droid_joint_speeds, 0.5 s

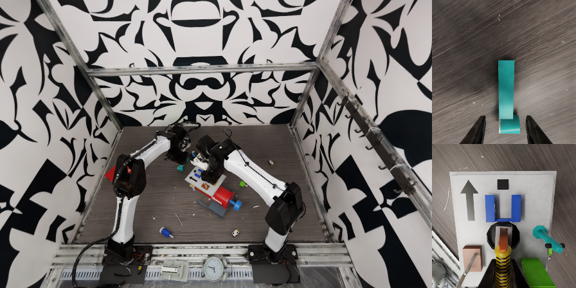R joints 43 98 97 -75 -4 -13, 257 -49 201, 13 22 -97, 84 -55 -1, 13. L joints -22 131 110 -59 1 6, 445 122 44, 13 -6 -99, -45 -89 -1, 42. Camera -133 -87 921, 62 1 -78, 0 -100 -2

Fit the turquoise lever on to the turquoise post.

[0.00, 0.00, 0.00, 0.00, 0.00, 0.00, 1.00, 0.00, 0.04, -0.04, 0.09, 0.00, 0.00, 0.53]
